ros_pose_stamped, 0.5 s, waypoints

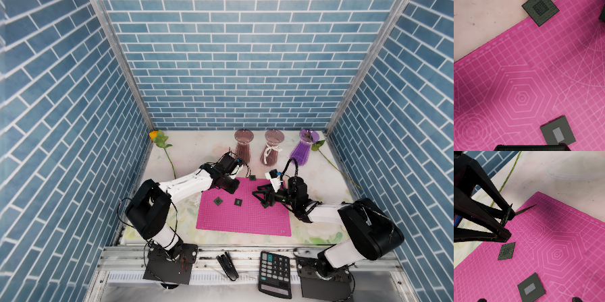R 270 -37 107, 32 89 -32, 74 -45 -50, 55. L 290 78 103, 34 -33 -88, -53 -84 11, 35. Camera -149 59 887, 63 7 -77, 10 -99 0
right_pose: {position: {x: 0.2697, y: -0.0368, z: 0.1069}, orientation: {x: -0.768, y: -0.269, z: -0.365, w: 0.452}}
right_gripper: {position: 0.0552}
left_pose: {position: {x: 0.2896, y: 0.0784, z: 0.1025}, orientation: {x: 0.936, y: -0.253, z: 0.215, w: 0.118}}
left_gripper: {position: 0.0351}

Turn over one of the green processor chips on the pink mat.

right_pose: {position: {x: 0.2483, y: -0.0174, z: 0.0666}, orientation: {x: -0.670, y: -0.539, z: -0.387, w: 0.335}}
right_gripper: {position: 0.0559}
left_pose: {position: {x: 0.3036, y: 0.1089, z: 0.0390}, orientation: {x: 0.982, y: -0.186, z: 0.012, w: 0.006}}
left_gripper: {position: 0.0000}
